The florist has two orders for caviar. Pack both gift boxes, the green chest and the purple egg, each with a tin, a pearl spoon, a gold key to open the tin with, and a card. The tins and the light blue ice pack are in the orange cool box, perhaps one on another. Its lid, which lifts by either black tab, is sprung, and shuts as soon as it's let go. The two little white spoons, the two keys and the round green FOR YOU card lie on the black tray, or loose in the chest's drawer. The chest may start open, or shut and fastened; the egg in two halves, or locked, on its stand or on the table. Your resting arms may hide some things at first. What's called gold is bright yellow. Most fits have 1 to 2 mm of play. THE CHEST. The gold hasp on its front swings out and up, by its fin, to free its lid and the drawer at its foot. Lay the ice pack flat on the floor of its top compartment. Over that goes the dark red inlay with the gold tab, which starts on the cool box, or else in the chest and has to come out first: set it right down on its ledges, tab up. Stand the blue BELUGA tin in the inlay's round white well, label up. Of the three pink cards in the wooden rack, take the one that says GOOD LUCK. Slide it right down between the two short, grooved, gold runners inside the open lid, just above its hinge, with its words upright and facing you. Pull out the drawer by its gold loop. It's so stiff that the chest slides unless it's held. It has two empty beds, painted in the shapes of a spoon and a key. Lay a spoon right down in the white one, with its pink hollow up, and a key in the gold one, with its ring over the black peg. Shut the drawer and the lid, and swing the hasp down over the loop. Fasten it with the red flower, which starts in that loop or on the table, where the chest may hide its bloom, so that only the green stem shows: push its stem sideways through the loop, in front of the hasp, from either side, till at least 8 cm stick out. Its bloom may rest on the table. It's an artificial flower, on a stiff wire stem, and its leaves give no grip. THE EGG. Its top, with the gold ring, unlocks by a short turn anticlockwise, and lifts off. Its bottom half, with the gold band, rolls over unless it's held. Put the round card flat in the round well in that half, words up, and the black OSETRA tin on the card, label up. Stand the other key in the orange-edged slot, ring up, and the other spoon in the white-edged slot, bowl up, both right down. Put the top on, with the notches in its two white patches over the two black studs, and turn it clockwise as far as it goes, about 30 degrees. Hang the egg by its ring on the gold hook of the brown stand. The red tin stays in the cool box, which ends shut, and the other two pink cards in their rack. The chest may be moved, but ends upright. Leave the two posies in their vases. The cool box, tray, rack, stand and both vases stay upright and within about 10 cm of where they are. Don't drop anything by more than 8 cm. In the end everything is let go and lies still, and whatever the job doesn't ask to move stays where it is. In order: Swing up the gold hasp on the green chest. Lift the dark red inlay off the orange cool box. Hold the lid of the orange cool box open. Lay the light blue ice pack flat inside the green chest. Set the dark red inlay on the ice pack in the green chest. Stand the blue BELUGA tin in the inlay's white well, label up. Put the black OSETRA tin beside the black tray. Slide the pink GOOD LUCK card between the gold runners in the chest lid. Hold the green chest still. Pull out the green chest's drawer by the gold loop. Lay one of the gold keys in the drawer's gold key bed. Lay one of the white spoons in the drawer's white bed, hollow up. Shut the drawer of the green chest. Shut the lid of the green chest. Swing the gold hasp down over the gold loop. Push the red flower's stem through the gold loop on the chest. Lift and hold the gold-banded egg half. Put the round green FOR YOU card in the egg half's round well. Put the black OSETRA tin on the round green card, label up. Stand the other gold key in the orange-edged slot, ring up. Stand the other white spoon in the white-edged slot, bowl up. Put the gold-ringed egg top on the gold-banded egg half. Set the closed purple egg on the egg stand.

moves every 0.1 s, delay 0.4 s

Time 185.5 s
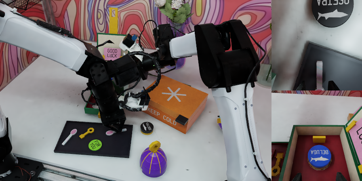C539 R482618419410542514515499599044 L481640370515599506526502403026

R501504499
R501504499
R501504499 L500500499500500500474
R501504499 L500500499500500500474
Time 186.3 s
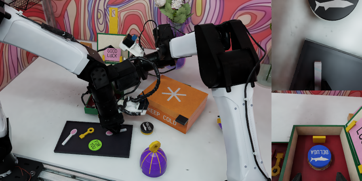C539 R482618419410542514515499599044 L480643370513599505526501403007

R501504499
R501504499
R501504499
R501504499
R501504499
R501504499
R501504499
R501504499
R501504499 L499488499
R501504499 L498475498499502501494
R501504499 L496467506499508498494
R501504499 L498459516500515493494
R501504499 L491456529501520490494
R501504499 L485456539502523489494
R501504499 L481464541503524489494
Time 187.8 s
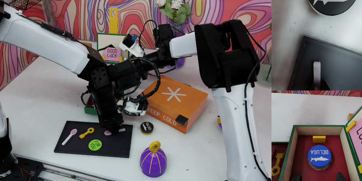C539 R482618419410542514515499599044 L479641369510599503524501403007

R501504499 L482473536503524489494
R501504499 L489481523502521491494
R501504499 L493486519502520490494
R501504499 L496488518503519489494
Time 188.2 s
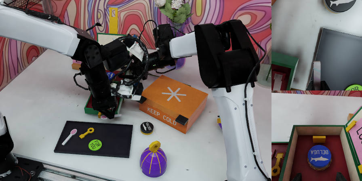C539 R482618419410542514515499599044 L475631380518598501510500401007

R501504499 L495491519503516489494
R501504499 L498497514502512491494
R501504499 L502501507502509493494
R501504499 L504505503501506495494
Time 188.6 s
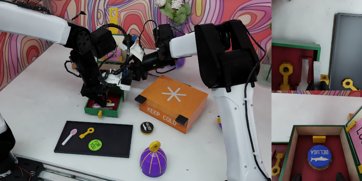C539 R482618419410542514515499599044 L470630387523597498494499400007

R501504499 L503508501500503497494
R501504499 L502508502500502497494
R501504499 L502507503500501497494
R501504499 L502507503501501497494
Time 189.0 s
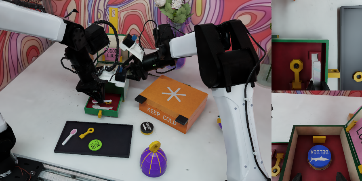C539 R482618419410542514515499599044 L469630390527596497486501401007

R501504499 L502505503501501497494
R501504499 L502502503500501497494
R501503499 L502500503500501497494
R501504499 L503498503500501497494
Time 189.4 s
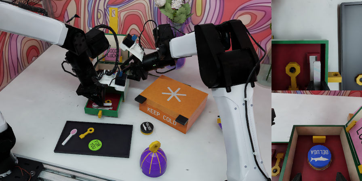C539 R482618419410542514515499599044 L469633389527596497486500401007

R501504499 L502498503500501497494
R501504499 L502498502500501497494
R501504499 L502498502
R501504499 L501498502
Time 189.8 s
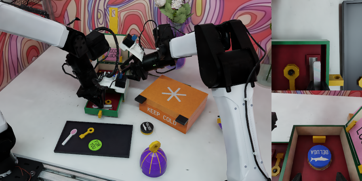C539 R482618419410542514515499599044 L469634389527596497486501401007

R501504499
R501504499
R501504499
R501504499
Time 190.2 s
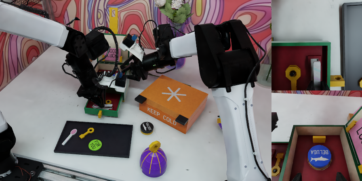C539 R482618419410542514515499599044 L469634390529596496485501401007

R501504499 L501500502
R501504499 L501502503501500499494
R501504499 L501503503
R501504499 L501504503
R501504499 L500507500
R501504499 L499508499
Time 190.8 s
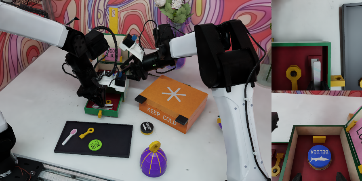C539 R482618419410542514515499599044 L469634390530595497485501401007

R501504499 L497507498
R501504499 L496505499
R501504499 L495504499
R501504499 L494503500500500502494
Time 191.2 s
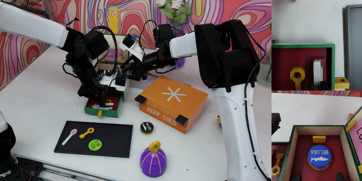C539 R482618419410542514515499599044 L470635391531595497485502401007

R501504499 L493503500500500503494
R501504499 L492503500501499504494
R501504499 L493504500501499507494
R501504499 L494505500501499509494
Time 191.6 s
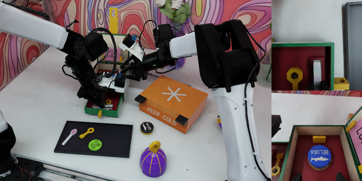C539 R482618419410542514515499599044 L469636391531595496485501401007

R501504499 L494505500502499511494
R501504499 L494505501502499513494
R501504499 L498505502503499514494
R501504499 L499505502503499515494
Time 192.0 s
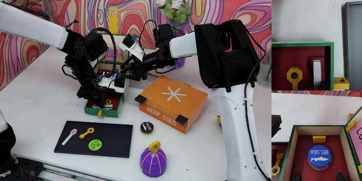C539 R482618419410542514515499599044 L469636391530595497484501401007

R501504499 L499505502503498511494
R501504499 L498503501502498508494
R501504499 L498503501502498505494
R501504499 L499502502502498504494
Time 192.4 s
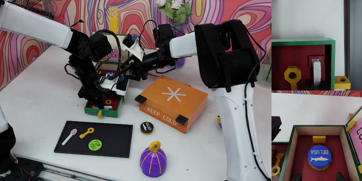C539 R482618419410542514515499599044 L468637391520598497483500401007

R501504499 L499502502502499504494
R501504499 L499502502502499504494
R501504499 L499502502501499503494
R501504499 L499502502
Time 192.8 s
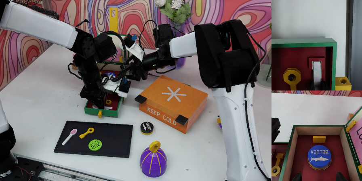C539 R482618419410542514515499599044 L468637391516599498484501401007

R501504499 L499502502
R501504499 L499502501
R501504499
R501504499 L499501500500500501514
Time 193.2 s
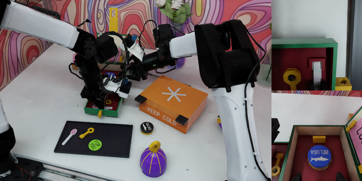C539 R482618419410542514515499599044 L468638391514599499484501401007

R501504499 L499502500500500500507
R501504499 L499502501
R501504499 L499502502
R501504499
R501504499
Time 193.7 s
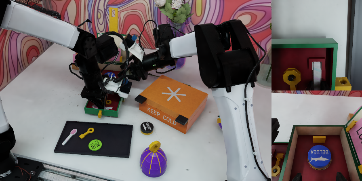C539 R482618419410542514515499599044 L468638390513599498485500401016

R501504499
R501504499 L499502499
R501504499 L498502498500500501500
R501504499 L497486500
R501504499 L495469501500499501500
R501504499 L498467499503492496516
R501504499 L502468495505485492516
R501504499 L500474490507480489509
R501504499 L501479489507477488500
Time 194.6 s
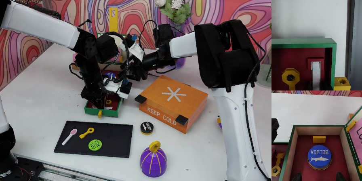C539 R482618419410542514515499599044 L468637391512599500485501401014

R501504499 L504483489508477487500
R501504499 L506483492508476486500
R501504499 L507483494509475485500
R501504499 L507483496509475484500
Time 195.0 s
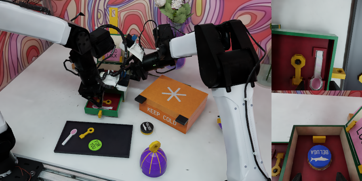C539 R482618419410542514515499599044 L466631389518598509503508400029

R501504499 L507484497509475484500
R501504499 L506485498509474484500
R501504499 L506485498510474484500
R501504499 L505486498510474484500
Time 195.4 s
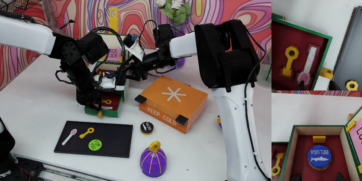C539 R482618419410542514515499599044 L466630386523595519523514404029

R501504499 L505486499510474483500
R501504499 L504486501510473483500
R501504499 L503486502511473483500
R501504499 L502487502511473482500
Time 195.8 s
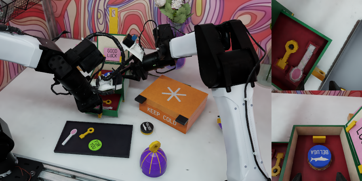C539 R482618419410542514515499599044 L466630382527591532544518412029

R501504499 L501488502511473482500
R501504499 L500488503511472482500
R501504499 L500488504511472482500
R501504499 L499490504511472482500
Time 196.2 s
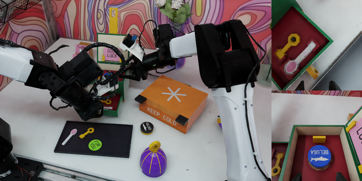C539 R482618419410542514515499599044 L465631380527585545564519426029

R501504499 L498494505511472483500
R501504499 L497497505511472483500
R501504499 L497499508511473483500
R501504499 L498498509511475484500
